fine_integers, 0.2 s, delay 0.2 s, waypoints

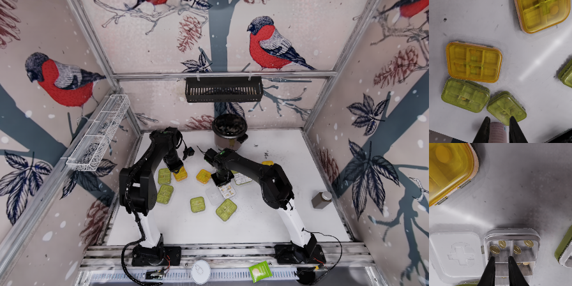R 314 14 38, 0 0 -100, 44 -90 0, 12. L 354 251 123, -2 0 -100, -81 -59 1, 18. Camera -118 50 887, 65 0 -76, -1 -100 -1
31449,1417,3848,30570,7078,-66,1247,35368,25097,12289,27949,-14269,-256,1845

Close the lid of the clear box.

25492,5480,6848,30203,9518,557,1960,35464,25059,12339,27869,-14392,-116,1778
